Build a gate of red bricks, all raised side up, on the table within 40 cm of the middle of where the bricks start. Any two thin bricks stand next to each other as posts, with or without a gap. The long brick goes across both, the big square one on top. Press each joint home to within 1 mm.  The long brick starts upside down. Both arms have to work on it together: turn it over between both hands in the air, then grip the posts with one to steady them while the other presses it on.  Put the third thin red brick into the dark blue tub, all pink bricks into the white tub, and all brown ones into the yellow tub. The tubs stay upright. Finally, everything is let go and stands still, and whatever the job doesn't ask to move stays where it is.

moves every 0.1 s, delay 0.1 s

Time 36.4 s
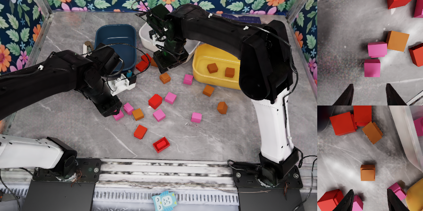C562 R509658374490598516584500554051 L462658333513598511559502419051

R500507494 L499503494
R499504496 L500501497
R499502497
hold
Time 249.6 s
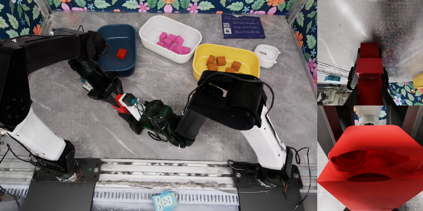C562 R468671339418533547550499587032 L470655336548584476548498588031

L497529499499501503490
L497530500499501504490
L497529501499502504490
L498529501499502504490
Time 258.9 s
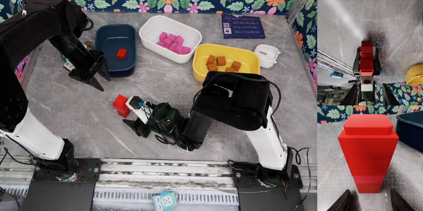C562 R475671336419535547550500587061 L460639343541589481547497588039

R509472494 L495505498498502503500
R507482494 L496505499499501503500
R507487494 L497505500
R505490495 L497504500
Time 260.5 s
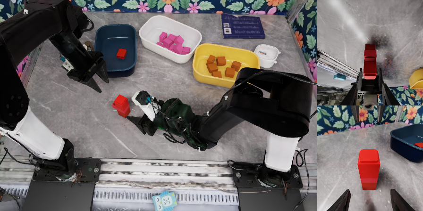C562 R479658333418532547550500587061 L458640342537591479549500587039

hold
hold
hold
hold
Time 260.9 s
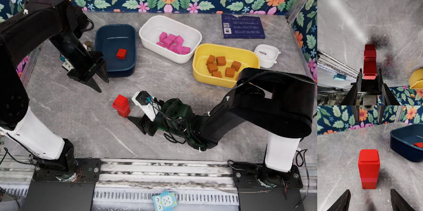C562 R480658333418533547550500587061 L458640342537591479549500587039

hold
hold
hold
hold
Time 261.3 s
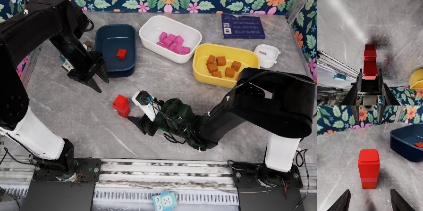C562 R480658333418533547550500587061 L458640342537591479549500587039

hold
hold
hold
hold
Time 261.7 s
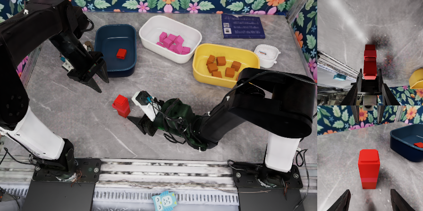C562 R480658333418533547550500587061 L458640342537591479549500587039

hold
hold
hold
hold
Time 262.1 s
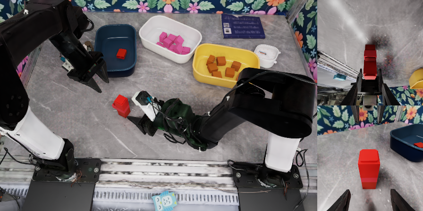C562 R480658333418533547550500587061 L458640342537591479549500587039

done
